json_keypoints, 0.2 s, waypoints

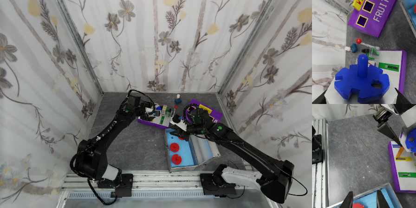R 205 -28 261, 22 79 -57, 96 -28 -1, 31. L 357 75 242, 43 -72 -54, -73 6 -68, 75. Camera -127 73 901, 63 -1 -77, -1 -100 1
{"right": {"points": [178.9, -123.4, 328.8, 180.7, -20.9, 261.4, 230.1, -35.1, 260.6]}, "left": {"points": [304.7, 161.8, 306.5, 322.1, 78.2, 209.8, 391.4, 72.1, 273.8]}}

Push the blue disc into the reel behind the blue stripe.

{"right": {"points": [178.3, -129.4, 351.6, 182.9, -22.5, 291.3, 230.9, -41.0, 284.6]}, "left": {"points": [343.4, 175.2, 287.3, 388.9, 110.7, 192.9, 427.4, 105.5, 230.6]}}
